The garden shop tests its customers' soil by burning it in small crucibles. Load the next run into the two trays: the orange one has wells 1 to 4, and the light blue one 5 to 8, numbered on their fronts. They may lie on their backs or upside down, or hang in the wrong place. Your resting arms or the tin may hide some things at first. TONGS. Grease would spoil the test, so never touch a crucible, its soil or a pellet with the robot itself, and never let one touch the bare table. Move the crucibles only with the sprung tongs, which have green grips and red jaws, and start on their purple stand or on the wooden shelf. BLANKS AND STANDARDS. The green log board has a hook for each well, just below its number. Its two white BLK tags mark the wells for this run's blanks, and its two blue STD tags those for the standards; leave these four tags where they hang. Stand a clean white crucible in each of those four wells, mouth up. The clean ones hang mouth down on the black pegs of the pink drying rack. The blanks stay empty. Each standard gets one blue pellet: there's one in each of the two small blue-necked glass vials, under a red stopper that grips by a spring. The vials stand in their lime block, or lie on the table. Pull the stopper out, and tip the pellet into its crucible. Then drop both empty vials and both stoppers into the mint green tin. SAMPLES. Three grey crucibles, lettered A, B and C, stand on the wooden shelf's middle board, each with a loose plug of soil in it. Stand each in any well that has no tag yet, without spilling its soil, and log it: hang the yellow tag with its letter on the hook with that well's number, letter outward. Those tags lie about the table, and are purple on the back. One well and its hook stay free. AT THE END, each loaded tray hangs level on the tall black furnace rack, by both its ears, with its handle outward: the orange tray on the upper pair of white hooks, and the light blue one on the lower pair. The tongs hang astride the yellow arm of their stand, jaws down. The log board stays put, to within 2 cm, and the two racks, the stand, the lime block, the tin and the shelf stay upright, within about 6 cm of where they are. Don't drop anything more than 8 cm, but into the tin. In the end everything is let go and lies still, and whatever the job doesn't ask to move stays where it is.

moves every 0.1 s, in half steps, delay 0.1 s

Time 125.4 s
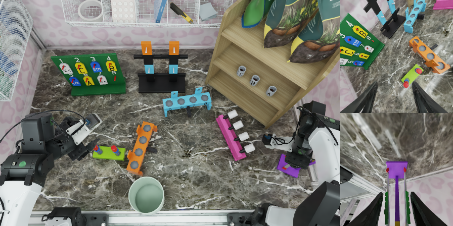C566 R607703290526596493543495590056 L440677311534573559564528428066

hold
hold
hold
hold
R500500500498498501480
R500500500498498501480
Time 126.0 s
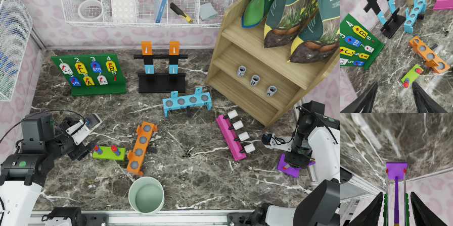C566 R607704290526596493543495590056 L440677311534573559564528428066

R500500500500500500488
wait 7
R498482494498500501500
R496468491496500502500
R497454488
R499446492
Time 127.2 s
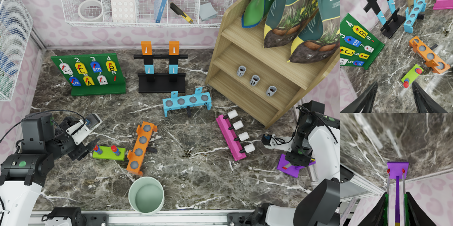C566 R607702290525596491543497590037 L440677311534573559564528428066

R499444492
R498444490
R498444490
R500444489
R500444489
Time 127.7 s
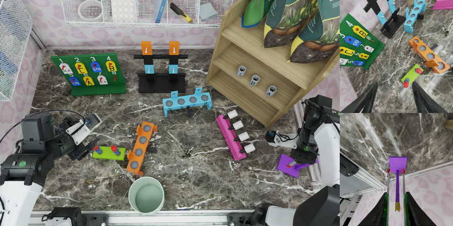C566 R607694290525596491542497590037 L440677311534573559564528428066

R499444487
R500444489
R500444489
R501452493
R503460497502500499500
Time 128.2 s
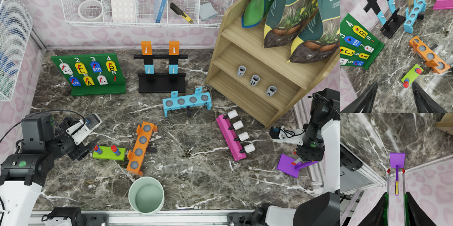C566 R607686290525596492542497591037 L440677311534573559564528428066

R504460494506502498500
R502456490507502495500
R500444489518502491500
R499434487529502486500
R498426486536504483500
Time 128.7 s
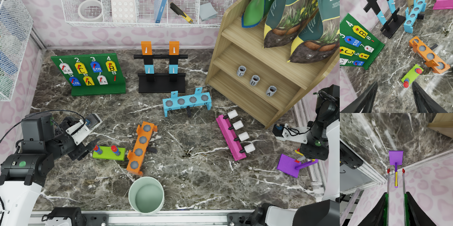C566 R607679290527596497542491590037 L440677311534573559564528428066

R497426488540504481500
R484450492535508496500
R474474495532514510500
R459484495540524524500
R446486490549532536500
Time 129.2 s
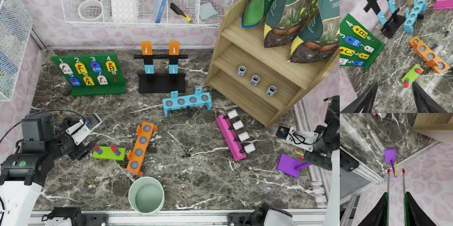C566 R604670287532593517543470585037 L440677311534573559564528428066

R435476484563542543500
R429466480571546546500
R429462484574550549500
R433460489577552550500
R447458513579556550500
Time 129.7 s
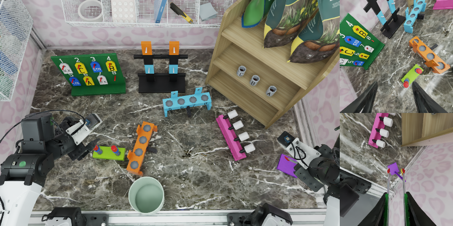C566 R591666281519587545569455557037 L440677311534573559564528428066

R460454534583558550500
R481452570589562548500
R494446596595564547500
R496444621600562549500
R503434633605564554500
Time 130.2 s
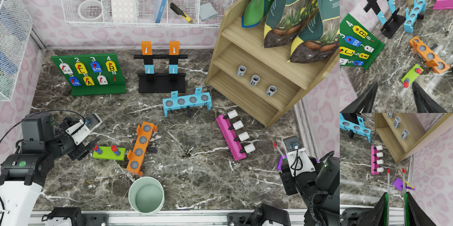C566 R580665288516566574591461515037 L440677311534573559564528428066

R505436637601562556500
R506434634598560555500
R502434616589550548500
R498438600578540543500
R505438585566530533500
